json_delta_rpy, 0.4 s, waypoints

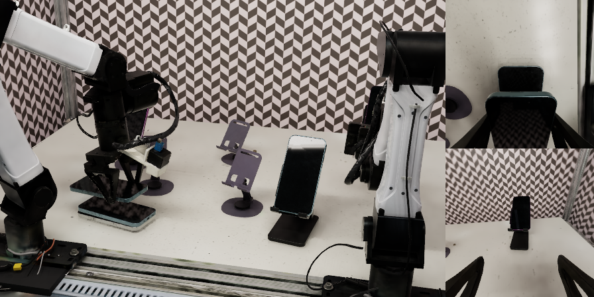R 378 -294 137, 100 -1 -9, -2 -100 -7, 98. L 160 189 66, -3 -12 -99, -97 25 0, 71. Camera -780 -223 562, 90 21 -38, 22 -97 0

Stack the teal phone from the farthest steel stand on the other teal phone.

{"right": {"position": {"x": 0.0, "y": 0.0, "z": 0.2}}, "left": {"position": {"x": -4.1, "y": -13.5, "z": -17.7}, "rotation": {"roll": 0.0, "pitch": 0.0, "yaw": -0.2}, "grip": 0.55}}
